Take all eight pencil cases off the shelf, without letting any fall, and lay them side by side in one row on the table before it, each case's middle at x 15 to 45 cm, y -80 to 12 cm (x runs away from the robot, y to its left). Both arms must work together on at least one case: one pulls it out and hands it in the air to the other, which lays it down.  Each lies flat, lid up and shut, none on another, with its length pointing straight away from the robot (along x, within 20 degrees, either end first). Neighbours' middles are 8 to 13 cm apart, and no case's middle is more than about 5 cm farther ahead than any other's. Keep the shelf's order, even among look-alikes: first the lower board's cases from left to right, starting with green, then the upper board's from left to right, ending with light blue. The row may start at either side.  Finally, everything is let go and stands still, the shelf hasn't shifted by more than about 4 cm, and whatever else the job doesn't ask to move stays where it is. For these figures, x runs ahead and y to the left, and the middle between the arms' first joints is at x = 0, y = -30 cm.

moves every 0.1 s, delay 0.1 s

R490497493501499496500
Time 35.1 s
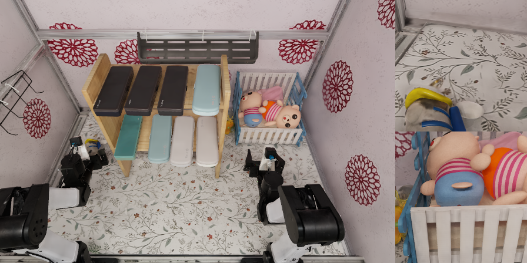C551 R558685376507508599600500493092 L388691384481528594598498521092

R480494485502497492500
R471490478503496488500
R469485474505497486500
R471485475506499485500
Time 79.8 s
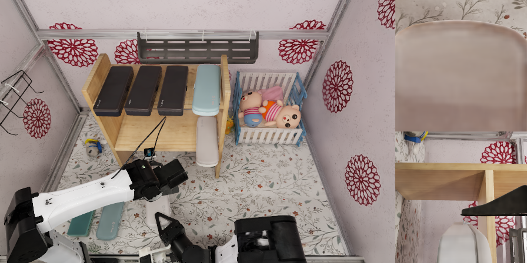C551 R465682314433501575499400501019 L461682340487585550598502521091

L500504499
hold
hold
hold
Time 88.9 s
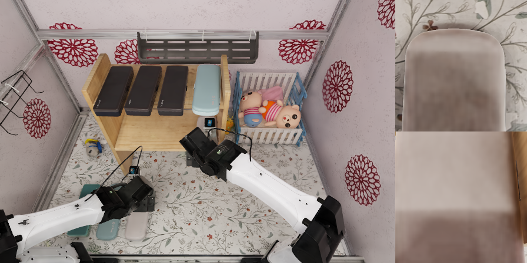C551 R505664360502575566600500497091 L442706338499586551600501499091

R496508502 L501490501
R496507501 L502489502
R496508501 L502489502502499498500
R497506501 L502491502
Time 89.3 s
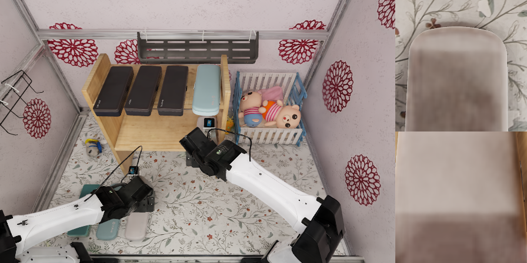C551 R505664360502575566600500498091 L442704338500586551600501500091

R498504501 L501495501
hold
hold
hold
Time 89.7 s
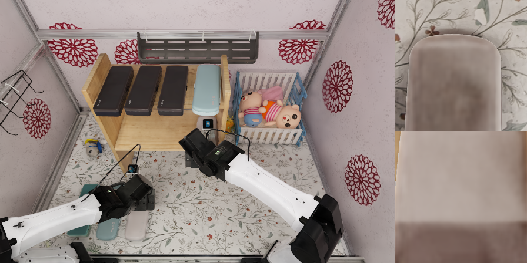C551 R504665361501575566600500499091 L442703338500585552600500500091

hold
hold
R501500500500500500460 L500492501503503503500
R501500500500500500460 L499485502505505506500
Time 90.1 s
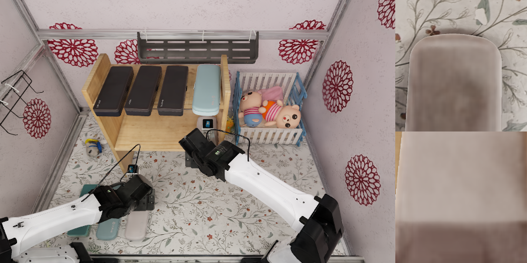C551 R504666361501575566600500499076 L442703338500585552600500500091

R500500500500500500460 L497473503509509510500
R500500500500500500460 L494464504512512513500
R499493495500500500460 L490458504514515516500
R498485490 L488456504515516519500
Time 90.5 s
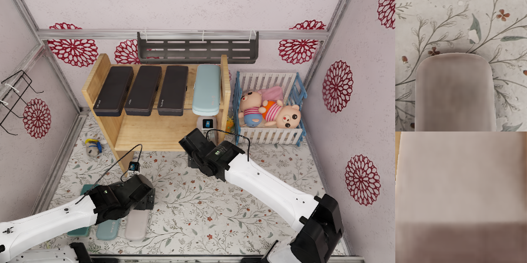C551 R504666361501575566600500499076 L443692339499579562599508491091

R497480481 L487455505515516520500
R496476475 L488455505515516521500
R497478479 L490468504510512517500
R500480478503503501490 L491468504510511517500
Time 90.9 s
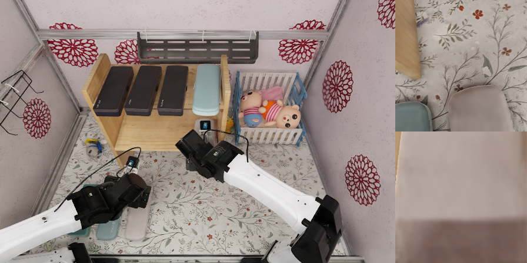C551 R502664356500577564600498502076 L441679340499569572595522480091

R503481476504504501490 L491466504510512518500
R502481478504504502490 L493469503509511515500
R502481478505504502490 L493464504511511514500
R504482478505504502490 L493461504511512515500
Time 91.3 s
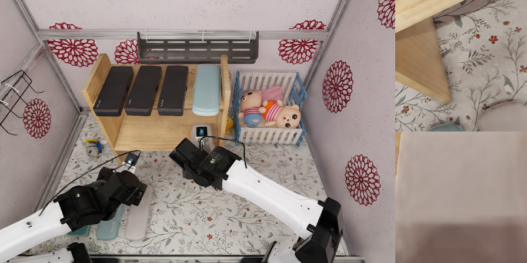C551 R501663348501578563600498502076 L438668341498560580589538473091

R503482480505504502490 L494465504510511515500
R502483477505504502490 L495461504510512515500
R501484475505505502490 L495460505511512515500
R501484476505504502490 L496462505510511514500
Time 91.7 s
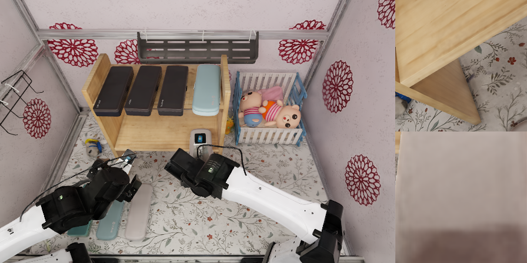C551 R499662342500578563600498502076 L437657342501552585581550469091

R497484471505504502490 L496460505511512514500
R495483468505505502490 L496457506513512515500
R496484472505505502490 L498464506511511512500
R494491473505506501490 L500464506512512512500
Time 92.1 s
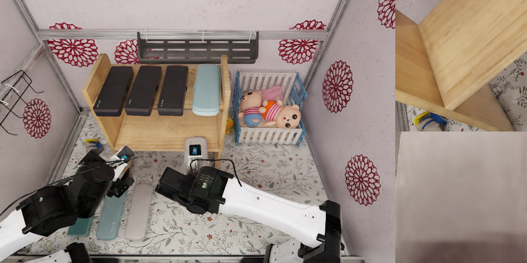C551 R495661331498577563600499504076 L435645342504543590570563466091

R492497472504506499490 L502463507513513513500
R492498475504505499490 L504468506511513511500
R489502475504505500490 L505465505513515510500
R490506478505505501490 L506462505514516511500
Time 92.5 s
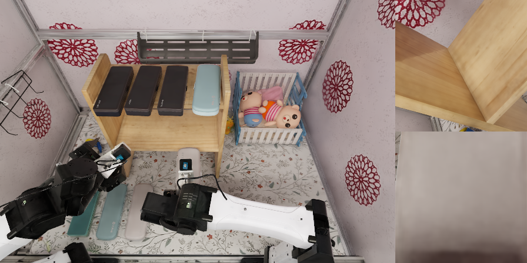C551 R489663320498578563600500503076 L433636344508534594556576468091

R492503484506505500490 L507468505512515509500
R489510487506504500490 L509466504513516510500
R488516491506504500490 L510465504514517511500
R489514494506503500490 L510470504513516509500
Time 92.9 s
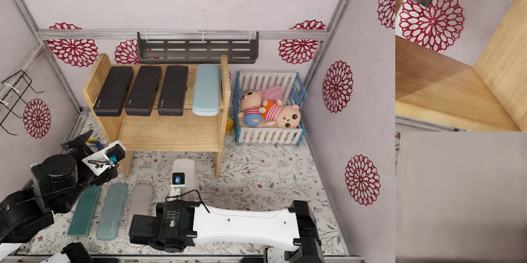C551 R484669314500578563600499501076 L431628344514526596543585470091

R487521497505502500490 L509468503514516509500
R485525500505502501490 L510466502515518510500
R487523501505501501490 L511468501514517508500
R484526502505501501490 L511466500515518509500
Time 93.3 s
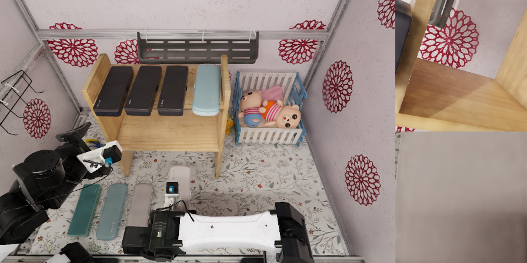C551 R480677312501578563600499500076 L430623345520520596532591474091

R482528503505500502490 L513466499516519510500
R484524504505500501490 L511469499515518509500
R484527506505500501490 L512469498516519510500
R482528508505500501490 L513468498517520511500
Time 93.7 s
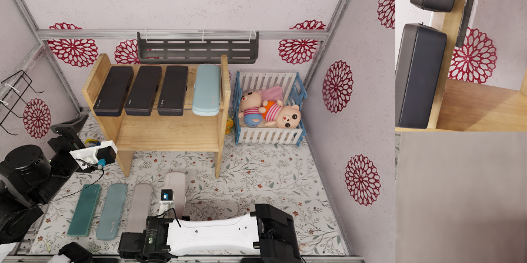C551 R474689312501578563600499500076 L429616346530514595519596480091

R485525508505500501490 L513470497516518510500
R486528509505500500490 L515472498516518509500
R486530510505500500490 L516475500515518509500
R489524511505500500490 L513480502513515508500
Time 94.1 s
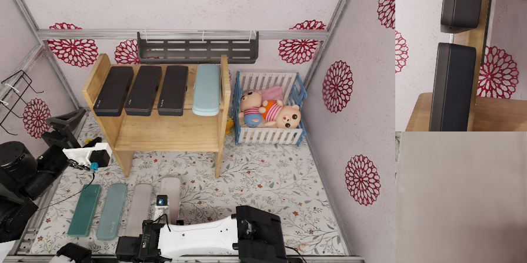C551 R470698313500578563600500500076 L429611346538508592509599488091

R492527511505500499490 L515484510511514507500
R494527509505500500490 L517486517511513506500
R496527508505499499490 L518490525510511504500
R498524506505500499490 L516493527509508503500
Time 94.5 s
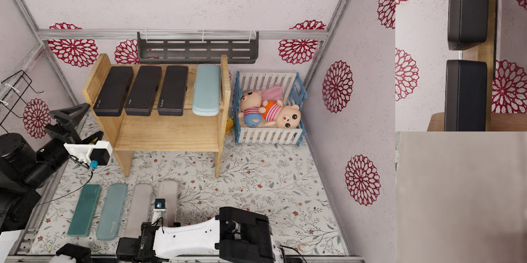C551 R467710314499578563600500500076 L432610351546506588501600493091

R498517506505500499490 L514493523508506501500
R499510506505500499490 L511493517508505501500
R501507506505500499490 L510494513507505500500
R503506505505500498490 L509496512506504500500
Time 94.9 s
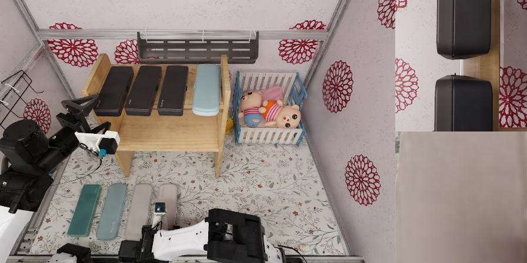C551 R466716315499578563600502500076 L434610358547505588500600494091

R504505505505500498490 L509497510505504500500
R504505505505500497490 L508498509505504500500
R504504505505500497490 L508499509505504500500
R504505505504500497490 L508500509504504500500
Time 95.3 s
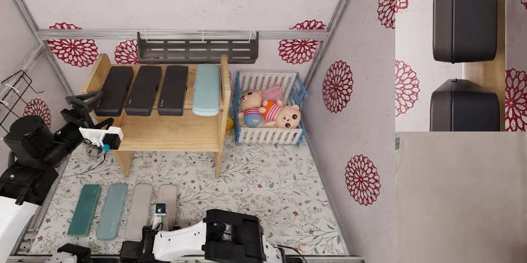C551 R466718315498577564600503500076 L435610362548504588500600496091

R505507504504500496490 L508501510504504500500
R505506503503500496490 L507501507503504501500
R506505502503500496490 L507500504503504501500
R506504501502500496490 L506499501503504501500
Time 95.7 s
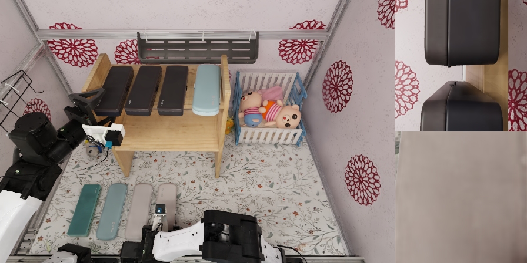C551 R466718316497576565600503501076 L436611364548504588500600496091

R506504501502500496490 L506498500504504500500
R506504501502500496490 L506498500504504500500
R506504501502500496490 L506498500504504500500
R506503501502500496490 L505500500503503500500
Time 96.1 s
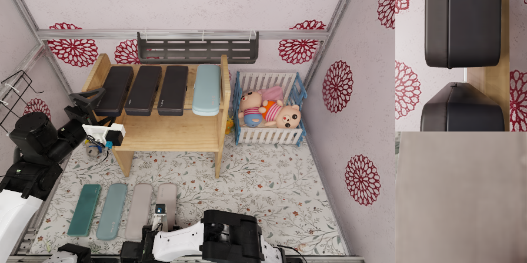C551 R466718316497575566600503501076 L436611365549503587500600497091

R506504501501500497490 L503501500
R505504500500500497490 L502501500
R505504499
R504503499
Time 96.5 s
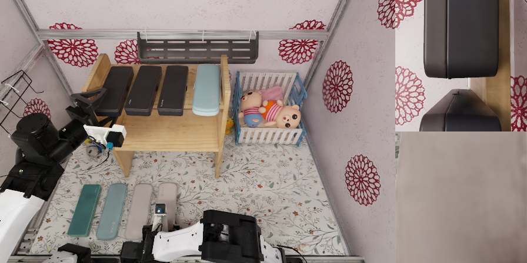C551 R466718316498574567600502501076 L437611365551501586500600499091

R504503499
R504503499
R504503499
R504503499
R504503499
R504503499499500498517 L499501500499500500460
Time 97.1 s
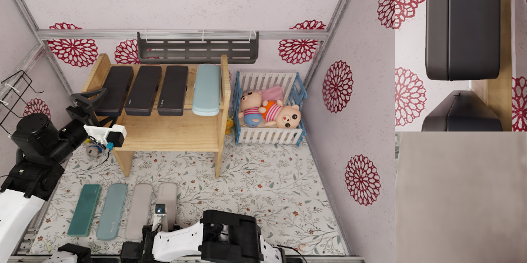C551 R466718316498574567600502501076 L437610365551500586500600500091

R504503499499500498517 L499500500499500500460
R504503499499500498515 L499501500499500500460
R500498499 L500501500499500500460
R498495499 L500500500499500500460
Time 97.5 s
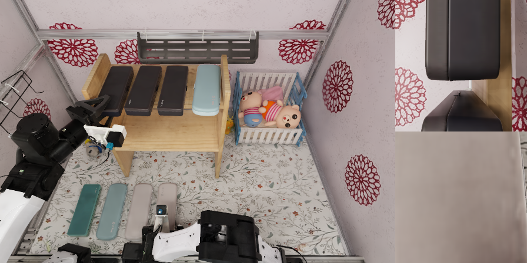C551 R467720316501574567600499501091 L437611365551501586500600500027

R498495499 L500500500499500500475
R498496499 L500498500500500500475
R498496499 L500498500500500500475
R494484499
R491472499
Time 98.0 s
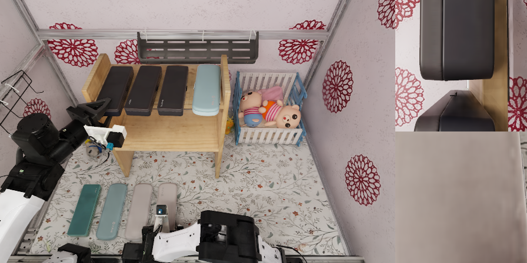C551 R468720316501574567600498501091 L437611365551501586500600499026

R487458500
R485448501501500503500
R489456502502501503500
R500460504501501501500 L500486498
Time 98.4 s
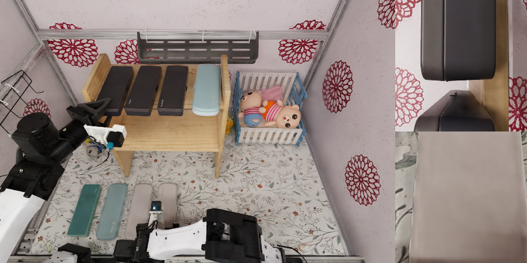C551 R463709316500576565600500501091 L437611365551502586499600499026

R510462507500502500500 L500474497
R522459511500503501500 L500463492
R529454514499504503500 L500458487
R533456515499503503500 L501469478
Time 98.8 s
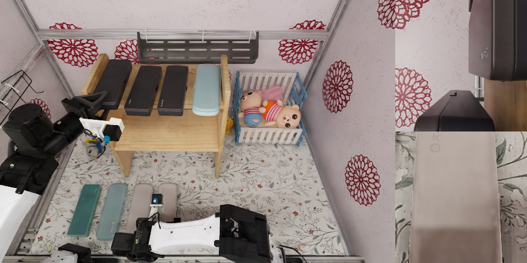C551 R468700317502577564600498498091 L438603364551501586499600499026

R536464515499503501500 L501482473
R529476512 L500495475
R529479512 L498496471
R529478512499501500500 L498492467
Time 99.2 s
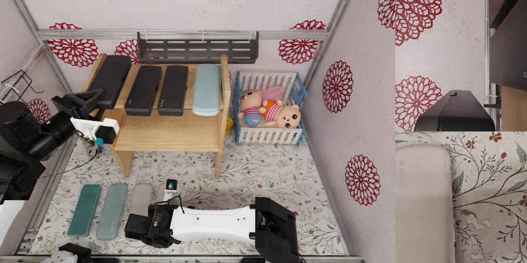C551 R478689322503578563600500494091 L439596356553502585499600498027

R525479511 L498491471501497500490
R524476512 L502485470502498499490
R526477512500500500500 L507482471
R523481511 L508483475502498499490
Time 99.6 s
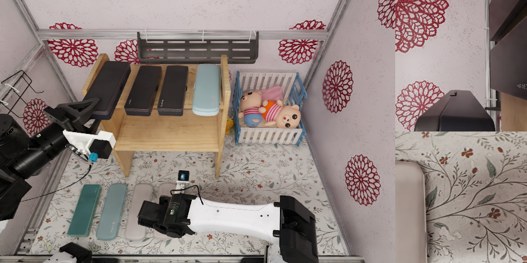C551 R487683325505579561600500493091 L442593344555502583499600499027

R524479512500500500500 L510484478501497499490
R525479512 L511484482500496499490
R523481511500500501500 L512484484500497499490
R524480512 L513484485500496499490
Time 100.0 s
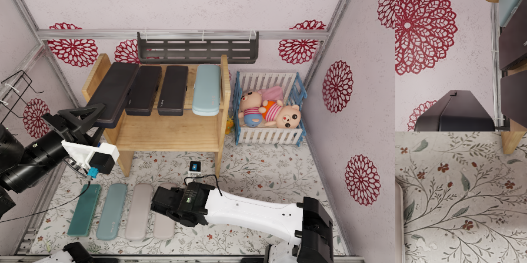C551 R496676329506580560600500491091 L449587334561501579499600500027

R524480512500500501500 L514487486500494499490
R520483511 L513489487500495499490
R520482511 L513491487500494498490
R519480511 L511492486500493498490
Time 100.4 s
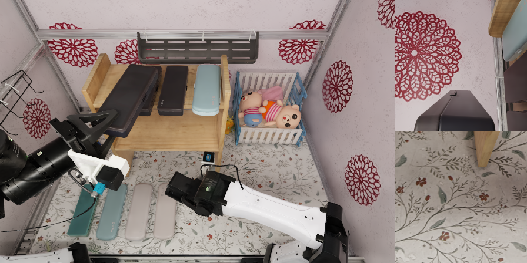C551 R505671332507581558599499489091 L458584326565502576497600500027

R518479512501499501500 L513491483500495497490
R517478512 L514495482500495496490
R515478512502499502500 L514500482500494496490
R515477513502499503500 L516502478500495496490
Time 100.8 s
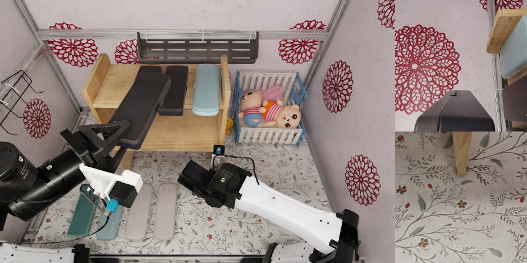C551 R513667336509582557599497488091 L467584317568503573495600500027

R509480510503499504500 L512501487500495495490
R508479511503499504500 L511507489500494494490
R509479511503499503500 L512514487499494494490
R513477514503499504500 L516517479499497494490
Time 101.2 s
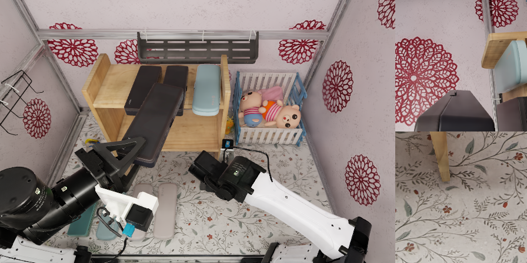C551 R519663338510583555599496487091 L474589309568504573492600501027

R509480511503499504500 L510509485499497493490
R508480510503499504500 L507512489498495492490
R507480511503499503500 L508518487498495492490
R510479513503499503500 L510527483498496493490
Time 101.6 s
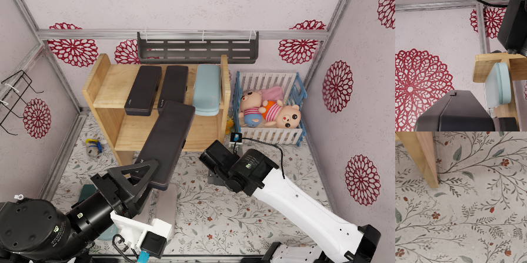C551 R524660339510584554599497486091 L479594303569504572492600502027

R508482511504499503500 L507519487498497493490
R506483510504499503500 L503518491497496491490
R505482509504499503500 L501519491497496490490
R507480512504499504500 L503528487497496491490
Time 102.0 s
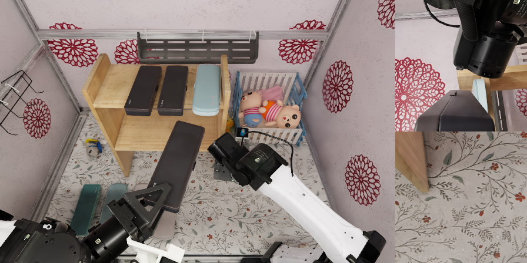C551 R528657341511584553599496485091 L483604297570504571492600503027

R504483511504499504500 L502521490497497492490
R503485510504499503500 L500521492497497492490
R501485509504499503500 L500524493497496491490
R503484510505500503500 L501533490497497493490
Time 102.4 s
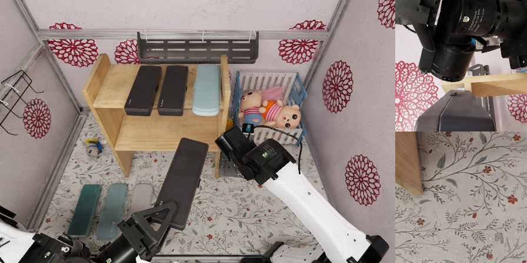C551 R531655343511585552599497485091 L486614292570503571492600503027

R501486510505500503500 L501524492497497493490
R500488509504500503500 L501523494496497492490
R499488509504500503500 L503527495496496492490
R499488510504501503500 L506537493497497494490
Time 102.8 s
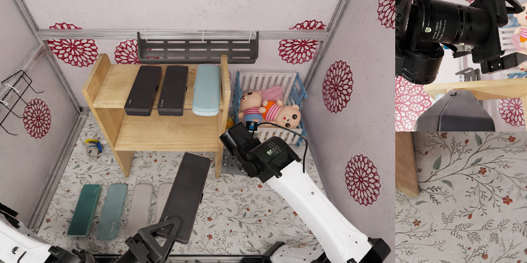C551 R533653343511585551599497484091 L487624289570502571494600503027

R498489510505500503500 L505529494497497495490
R496492509504500503500 L506528497497497494490
R495494509504501503500 L506528499496497492490
R494495509504501503500 L508537500497497493490
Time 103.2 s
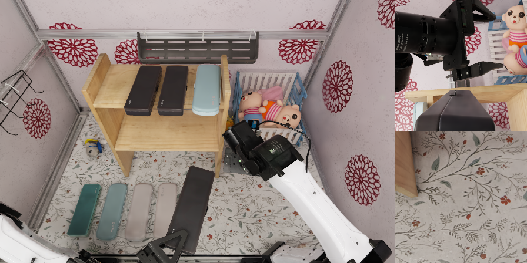C551 R534652343511586551599497484091 L491637286570502571494600503027

R494494509504501503500 L506529500497498494490
R492496508504502503500 L508527504497498494490
R489498507504502503500 L510525508496498492490
R488500506504502503500 L514533511497498493490
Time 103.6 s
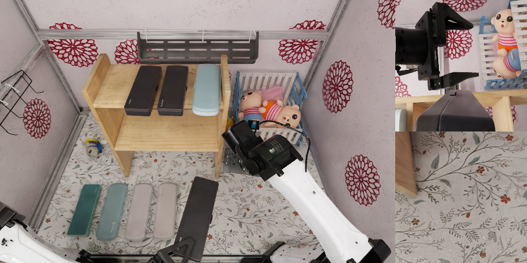C551 R534653343511586550599497484091 L494647285570502572494600503027

R489499506504502502500 L511528509498499495490
R488502506504503502500 L513523512498500494490
R487504505504503502500 L515519517497500493490
R486506504504504501500 L519524523498499494490
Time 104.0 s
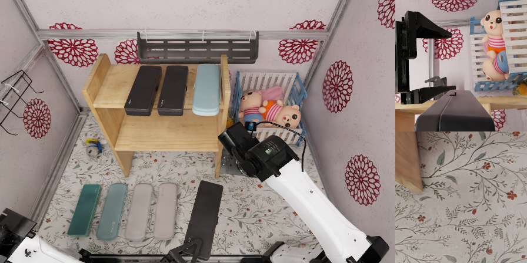C551 R531654342510587549599498484091 L499658290568502573495600502027

R489504506504504501500 L514521517499500496490
R489504506505504501500 L514517518499501495490
R488505506505504502500 L516513522499501494490
R485506505505504502500 L519515530499500495490
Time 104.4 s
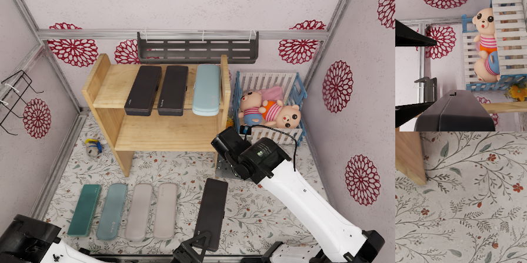C551 R528657340511587548599497483091 L505666296567503574495600501027

R487502507506504502500 L515512523499501496490
R487502508506504502500 L515505521499502495490
R488501508506504502500 L516498519499502493490
R488502508506504502500 L517498522499501493490
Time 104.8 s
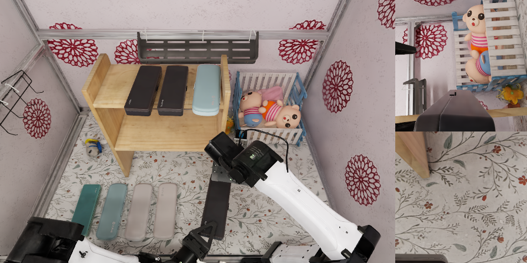C551 R526659339511588547598497483091 L509672304566504575493600501027

R489501509506504502500 L515498520500501494490
R491500509506503502500 L511497513500501495490
R491499509507503502500 L509495510500501495490
R491500509507503502500 L508493510500501495490
